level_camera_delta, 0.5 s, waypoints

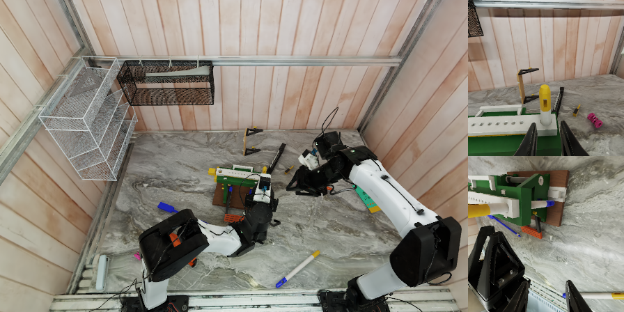R 197 698 427, -55 83 10, 83 56 -5, 39. L 102 706 463, 18 3 98, 98 1 -18, 24. Camera 887, 0 78 63, 100 0 0

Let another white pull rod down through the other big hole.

R528559368439569475500 L496499498501498499499
